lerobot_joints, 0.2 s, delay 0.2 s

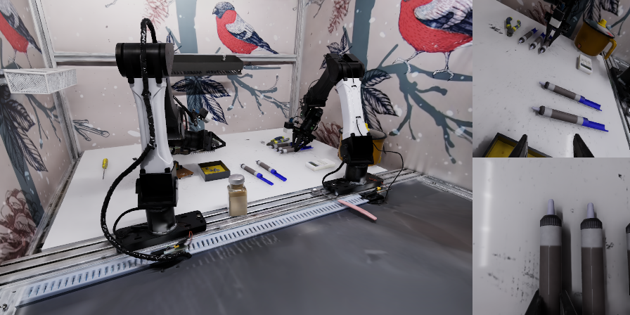R joints -17 120 79 -58 -29 -110, 351 -327 20, 2 51 -86, 100 1 2, 18. L joints -18 94 33 25 60 10, 276 63 111, 12 -94 -31, -90 -23 37, 40. Camera -511 336 390, 85 -37 -37, -40 -92 0
{"right_j1.pos": -17.0, "right_j2.pos": 119.9, "right_j3.pos": 78.7, "right_j4.pos": -58.0, "right_j5.pos": -28.9, "right_j6.pos": -110.1, "right_grip.pos": 19, "left_j1.pos": -17.7, "left_j2.pos": 93.8, "left_j3.pos": 32.9, "left_j4.pos": 24.9, "left_j5.pos": 59.5, "left_j6.pos": 9.8, "left_grip.pos": 43}

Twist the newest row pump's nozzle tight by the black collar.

{"right_j1.pos": -17.3, "right_j2.pos": 120.6, "right_j3.pos": 78.7, "right_j4.pos": -59.0, "right_j5.pos": -28.9, "right_j6.pos": -110.4, "right_grip.pos": 0, "left_j1.pos": -17.7, "left_j2.pos": 93.8, "left_j3.pos": 32.8, "left_j4.pos": 24.9, "left_j5.pos": 59.5, "left_j6.pos": 9.8, "left_grip.pos": 43}
